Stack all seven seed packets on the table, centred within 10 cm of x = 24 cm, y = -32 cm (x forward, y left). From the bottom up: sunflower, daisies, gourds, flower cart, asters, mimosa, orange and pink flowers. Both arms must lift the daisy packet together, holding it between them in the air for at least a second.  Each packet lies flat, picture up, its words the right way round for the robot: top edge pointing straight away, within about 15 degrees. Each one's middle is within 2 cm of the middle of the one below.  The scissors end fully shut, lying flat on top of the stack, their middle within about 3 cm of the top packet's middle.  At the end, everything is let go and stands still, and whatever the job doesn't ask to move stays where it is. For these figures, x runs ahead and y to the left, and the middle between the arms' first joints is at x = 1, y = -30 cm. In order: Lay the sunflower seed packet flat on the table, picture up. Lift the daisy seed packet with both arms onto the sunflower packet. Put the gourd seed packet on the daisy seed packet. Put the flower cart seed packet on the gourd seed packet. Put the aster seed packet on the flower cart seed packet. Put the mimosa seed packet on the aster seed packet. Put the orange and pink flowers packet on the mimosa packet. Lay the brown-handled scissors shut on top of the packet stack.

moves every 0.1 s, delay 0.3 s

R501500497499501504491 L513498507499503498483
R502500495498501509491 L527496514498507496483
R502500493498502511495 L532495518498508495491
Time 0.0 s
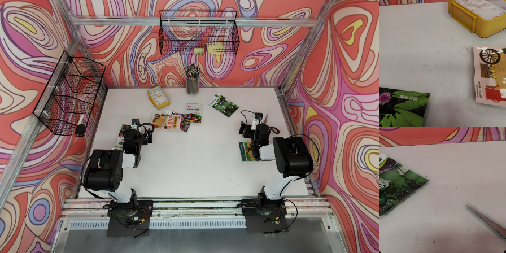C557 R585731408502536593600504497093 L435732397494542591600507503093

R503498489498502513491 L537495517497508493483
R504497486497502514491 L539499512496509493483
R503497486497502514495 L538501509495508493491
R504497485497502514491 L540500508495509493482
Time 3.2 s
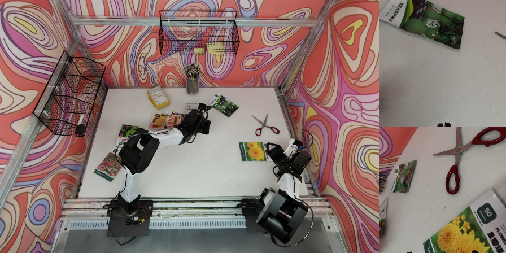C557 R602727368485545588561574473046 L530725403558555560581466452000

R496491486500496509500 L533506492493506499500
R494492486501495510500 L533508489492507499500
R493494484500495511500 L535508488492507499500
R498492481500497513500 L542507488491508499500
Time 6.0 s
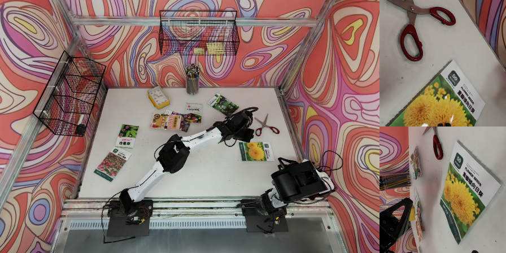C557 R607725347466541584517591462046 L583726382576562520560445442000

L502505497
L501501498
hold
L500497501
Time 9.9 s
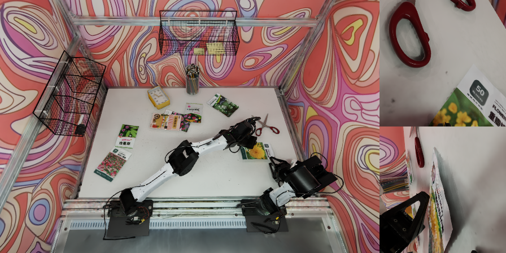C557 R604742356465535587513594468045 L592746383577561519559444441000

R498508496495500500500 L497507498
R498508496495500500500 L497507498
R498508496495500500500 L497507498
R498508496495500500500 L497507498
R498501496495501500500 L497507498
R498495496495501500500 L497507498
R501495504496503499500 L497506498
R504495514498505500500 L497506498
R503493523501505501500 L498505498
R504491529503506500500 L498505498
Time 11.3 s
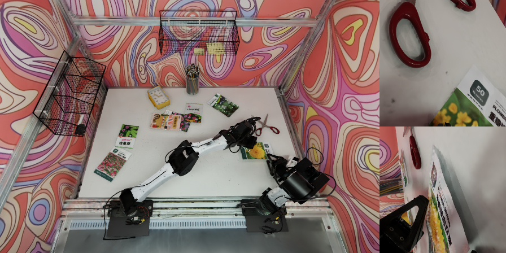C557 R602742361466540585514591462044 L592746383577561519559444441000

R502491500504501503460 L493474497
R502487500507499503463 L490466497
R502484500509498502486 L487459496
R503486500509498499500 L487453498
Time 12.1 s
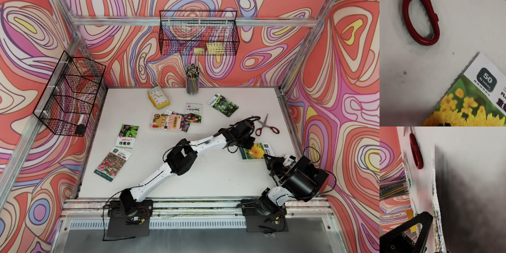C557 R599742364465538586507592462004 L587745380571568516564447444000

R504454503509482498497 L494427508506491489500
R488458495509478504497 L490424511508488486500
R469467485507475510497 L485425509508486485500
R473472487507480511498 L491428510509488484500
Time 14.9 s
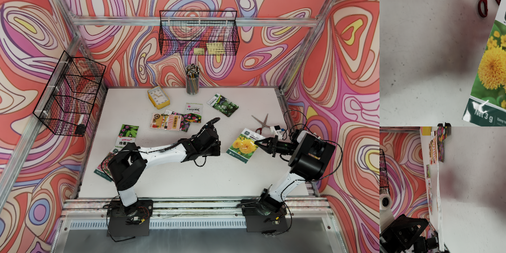C557 R579718369412530536528596491003 L536720363559570540580446474000

R470503508496490503498 L469500499501492499500
R470504511497491503498 L469501499501491499500
R467506512497490503498 L467504498500491500500
R459508514497487503498 L459508495499490501500
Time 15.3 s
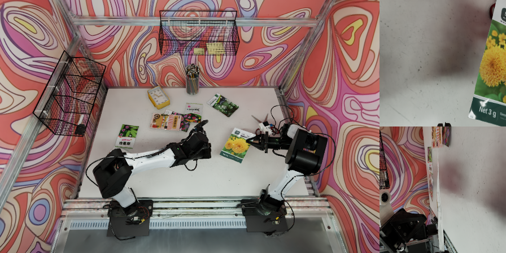C557 R569718371407529522528596494003 L525720360557569544581445480000

R469507511497490502498 L469506499499492501500
R470508511498491502498 L471507499499491501500
R468509512498490502498 L470510497499491501500
R461511514498487502498 L462514494498490502500
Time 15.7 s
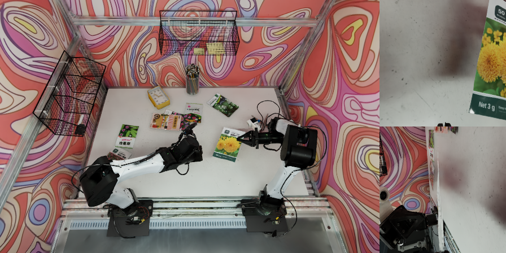C557 R558720374404528508527596497003 L514719357554568549582445486000

R468509509497490502498 L471510497499492502500
R470512508497489502498 L474510499499491502500
R471513507497488502498 L475513499498490502500
R468516509497486502498 L471517497498490503500
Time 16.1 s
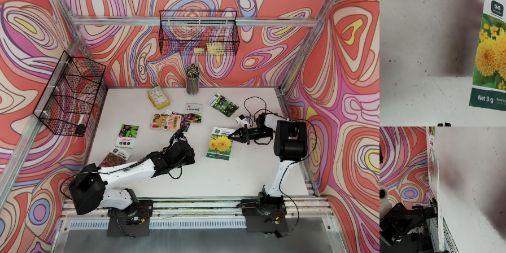C557 R548722378404527495527596502003 L505720354551569552583444492000

R473512500496489502498 L477513499498492503500
R480512496496491501498 L483512501499492502500
R487513497496493501498 L487513502499493502500
R488516500496493501498 L488516501499493503500
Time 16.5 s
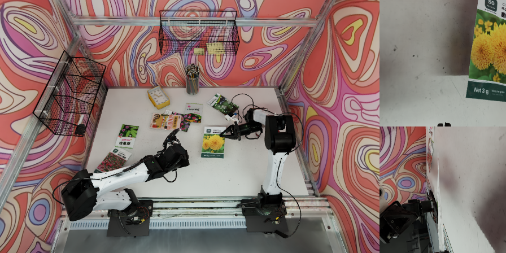C557 R539726382405526483525596507003 L498722352547569555583445499000

R488517498495493500498 L490513501499494502500
R489514494495493500498 L492510501500495501500
R490511494496494499498 L493509501500496501500
R492511494496494499498 L494508501500497501500
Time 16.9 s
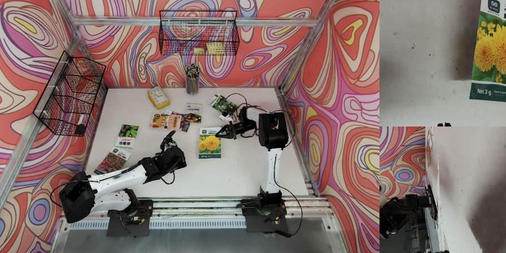C557 R535729384406525476524597509003 L495725352542571557584446505000

R492512494495495499498 L496507502500497501500
R493514494495494498498 L496508502500497501500
R494513493495495498498 L496508501
R495510493495496498498 L496507502
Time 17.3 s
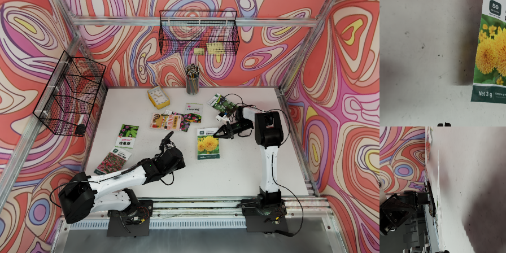C557 R532731384407524472522597511003 L493727352540571558584446508000

R497508492495497498498 L498505502
R498507492495497497498 L499503503
R498508492495497497498 L500503502
R498508492495497497498 L500503502
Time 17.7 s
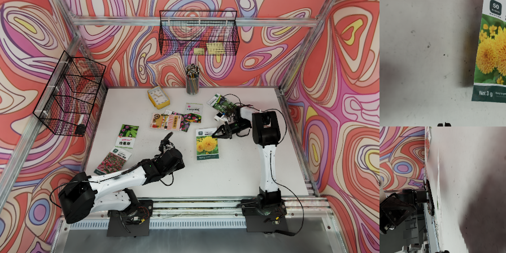C557 R531733385408523470521597511003 L492728352539572558584447510000

R498508493495498498498 L500503502
R499505495497499498498 L500502502
R500502498 L500502501
L500502500
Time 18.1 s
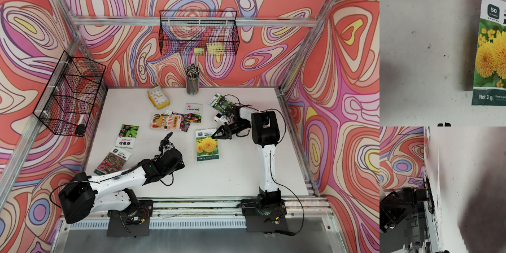C557 R531734384408524468522597509003 L492728352538572558584447510000

L500502500
hold
hold
hold
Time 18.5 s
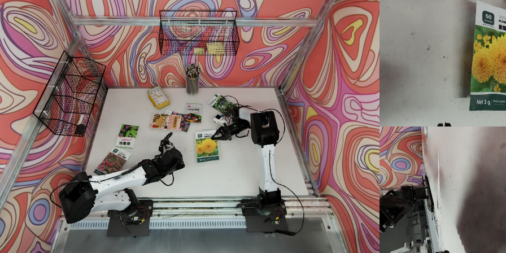C557 R530735383409524466523597508003 L492728352538571559584447510000

hold
hold
R500498501
R500498501
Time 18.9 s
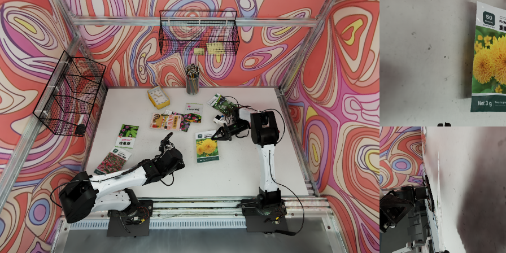C557 R530735383409524466524597506003 L492728352538572559584447510000

R500497501
R500497500
R497507502 L497500500500495499500
R494517503500502501498 L494500500499491497500
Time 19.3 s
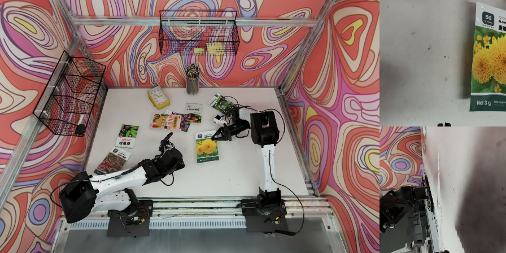C557 R530735383409524467524597507003 L492728352538572559584447510000

R495518503 L489500501499487496500
R496518502 L485501500499485495500
R497514503501502495518 L481500500499484495500
R497514502503502489518 L479499500499484495500
R497513501505501483513 L476499500499483495500
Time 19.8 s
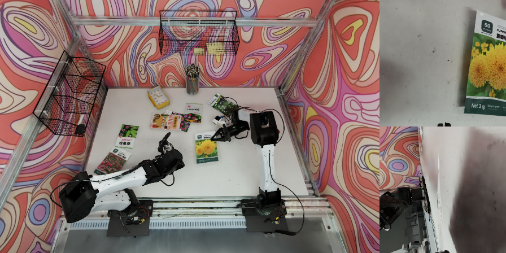C557 R530738383409525467524597508003 L490729353535571561582445517000

R496506505509500480500 L474500500498483496500
R497506508510500479510 L471501500498483496500
R499509508510501478510 L469501500498483496500
R512509510507501484506 L465502500498483497500
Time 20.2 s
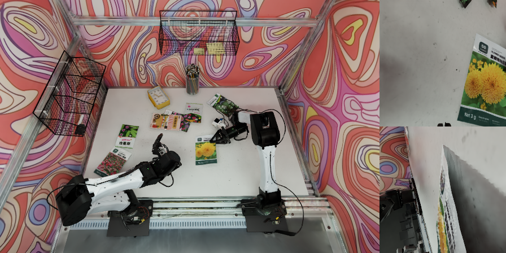C557 R529742381412535468534594509020 L485728353530569566575440528000

R523507512504501490500 L464502500497483497500
R534503514502500495500 L463503500497483497500
R541498516501500497500 L461504499497483497500
R537490515 L460505498497483498500
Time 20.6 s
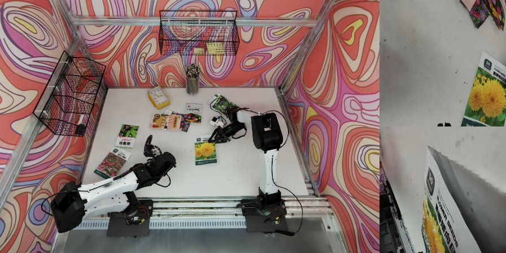C557 R529743382420552470550585516030 L478727353524568569567437539000

R530484510499499499500 L460505498497484498500
R510480501498501500500 L460505498496484498500
R495478494498504501500 L460505497496485497500
R479479491498508502506 L461506496496486497500
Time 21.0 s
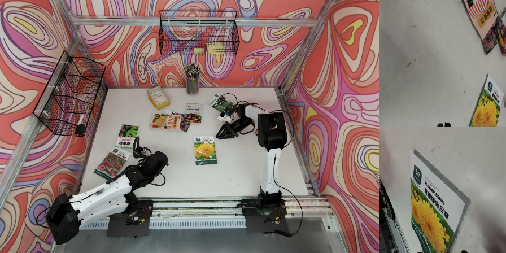C557 R540740388421556475553583518030 L467727354516568572556434550000

R469474494500511504506 L463507494495487496500
R459473501503513505506 L466508494495489496500
R455476506504515506500 L469508493494490497500
R464482510503513506500 L479508493495495498500
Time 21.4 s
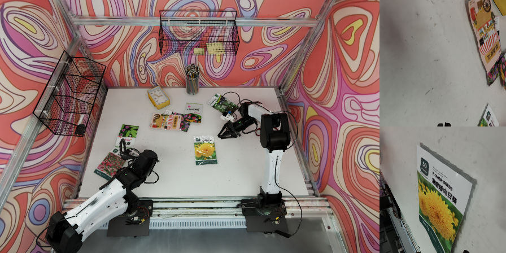C557 R540735385421556476555583512034 L454726355505566575542431559000

R464481514503514507500 L483506493495497498500
R461480517504515507500 L482506494496496497500
R460478514504515507500 L481505495496495497500
R455476509505513507506 L482505495496496497500
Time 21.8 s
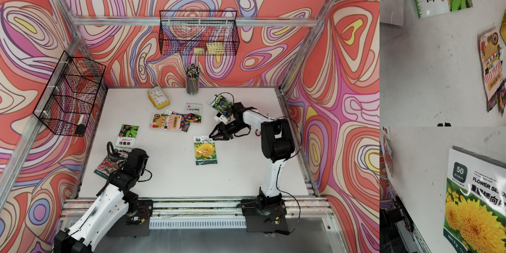C557 R528730382418556485555583507038 L444726355497567574530430565000

R456477509506513506506 L483505496496496496500
R457479507505513505500 L483503496497496496500
R457480505505513505500 L484502497498497496500
R456480504506513505500 L486501498499498496500
